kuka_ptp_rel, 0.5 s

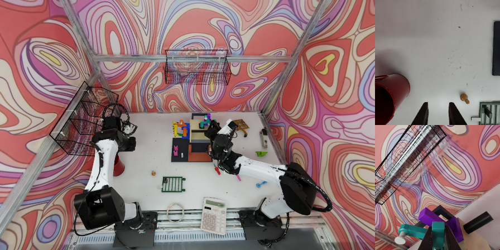R joints 46 87 50 40 46 44, 386 -86 292, 100 -2 1, -1 -70 -72, 12. L joints 12 79 74 -62 7 11, 309 347 201, 41 -5 -91, 0 -100 5, 22. Camera -123 65 890, 64 -2 -77, -2 -100 1

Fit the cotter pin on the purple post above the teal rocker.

R: PTP_REL {A1 0.17, A2 0.37, A3 -0.23, A4 1.36, A5 0.79, A6 -0.61}
R: GRIP(23.3)
L: GRIP(23.1)
